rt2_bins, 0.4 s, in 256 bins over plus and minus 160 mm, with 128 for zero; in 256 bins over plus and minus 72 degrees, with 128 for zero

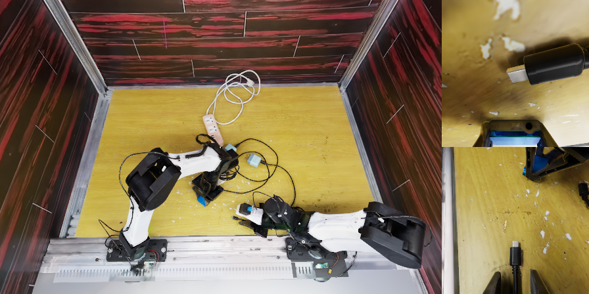R 98 -62 18, 21 76 -61, 96 -27 -1, 28. L 175 82 14, -27 24 -93, -66 -75 0, 40. Camera -143 12 951, 50 0 -86, -1 -100 -1

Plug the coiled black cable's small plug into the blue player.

0 128 128 129 128 128 128 179 128 128 128 128 128 128 255
